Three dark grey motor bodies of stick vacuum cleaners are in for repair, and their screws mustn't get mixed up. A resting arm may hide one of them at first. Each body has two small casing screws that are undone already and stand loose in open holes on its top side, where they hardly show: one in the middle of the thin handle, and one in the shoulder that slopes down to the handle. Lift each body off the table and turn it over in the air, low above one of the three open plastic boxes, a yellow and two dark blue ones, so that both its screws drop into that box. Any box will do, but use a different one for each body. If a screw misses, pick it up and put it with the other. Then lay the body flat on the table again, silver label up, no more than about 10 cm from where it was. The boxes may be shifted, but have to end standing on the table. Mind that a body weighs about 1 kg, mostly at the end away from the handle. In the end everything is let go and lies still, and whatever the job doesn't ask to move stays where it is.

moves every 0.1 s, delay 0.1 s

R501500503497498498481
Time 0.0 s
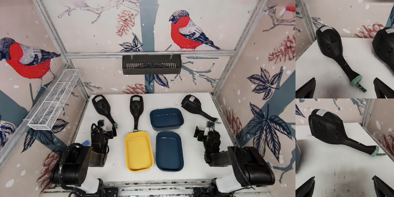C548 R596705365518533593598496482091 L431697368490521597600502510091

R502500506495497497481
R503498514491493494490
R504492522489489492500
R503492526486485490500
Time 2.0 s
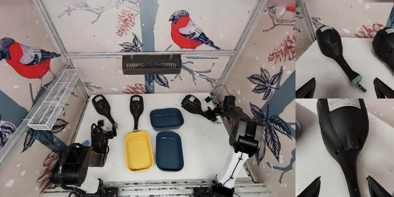C548 R607705401461572557576490564073 L431697368490521597600502510091

R490502498496488510500
R489501497496489510500
R491499500497489510500
R493500500497490510500
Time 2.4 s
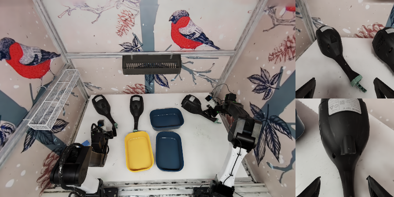C548 R608705404453571553570494571073 L431697368490521597600502510091

R492500497497492509500
R492501496497493509500
R492500497497493510500
R492499497498494509500
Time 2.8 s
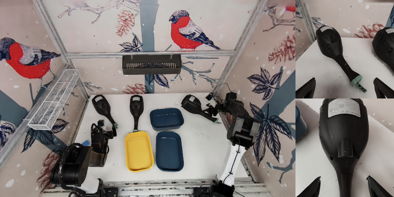C548 R608705406447569549565496576073 L431697368490521597600502510091

R493500495497495508500
R491501492496497507500
R492500494497497507500
R492500494497498506500
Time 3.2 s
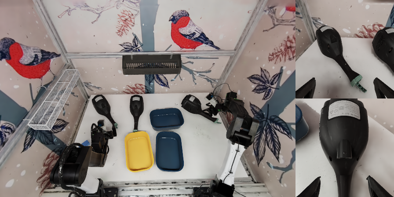C548 R608705407444568548563497578073 L431697368490521597600502510091

R492500494497498506500
R494500495498499505500
R496500497499499504500
R498500498
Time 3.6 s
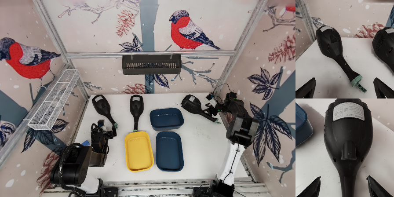C548 R606705406441566546562501579073 L431697368490521597600502510091

hold
hold
hold
hold
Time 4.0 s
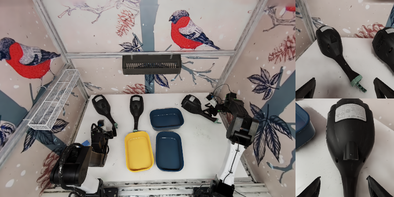C548 R606705405439565545562503579073 L431697368490521597600502510091

R503506502
R505511504
R507523505
R507530506
R506528506
R504525505
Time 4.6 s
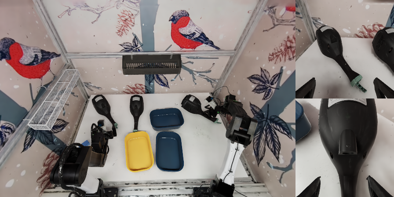C548 R608712406439565545562504578073 L431697368490521597600502510091

R502521503
R501519502
R501517501
R501516501
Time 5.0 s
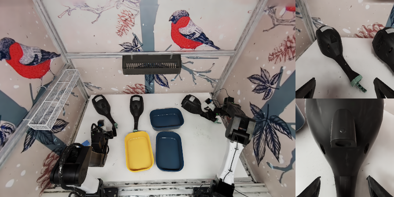C548 R608718407439565545562503579073 L431697368490521597600502510091

R500513500
R500513500
R500513500
R500514500
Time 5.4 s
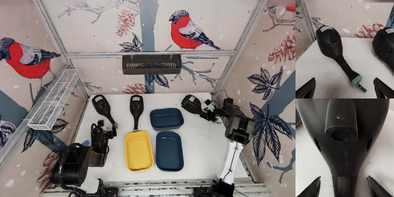C548 R608720407439565546562502579073 L431697368490521597600502510091

R500513499
R499510498
R499507499
R500505499
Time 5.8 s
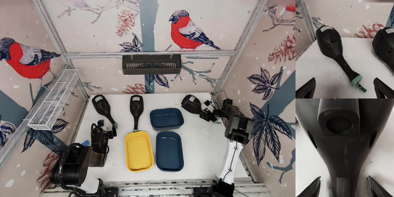C548 R608723407439565546562502579073 L431697368490521597600502510091

R500505499
R500505499
R500505499
R500503499
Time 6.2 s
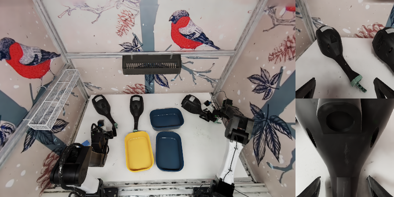C548 R608723407439565546562502579073 L431697368490521597600502510091

hold
hold
hold
hold
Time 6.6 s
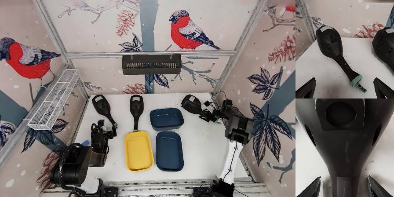C548 R608724407439565546562502579073 L431697368490521597600502510091

R500500500499500500460
R500500500499500500460
R500500500499500500460
R499500500499499500460
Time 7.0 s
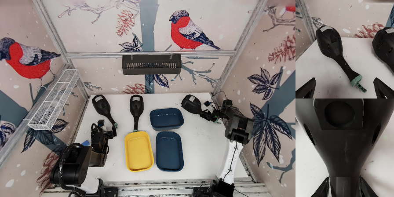C548 R609724407439565546562502579045 L431697368490521597600502510091

R499500500499500500460
R499500500499500500460
hold
hold
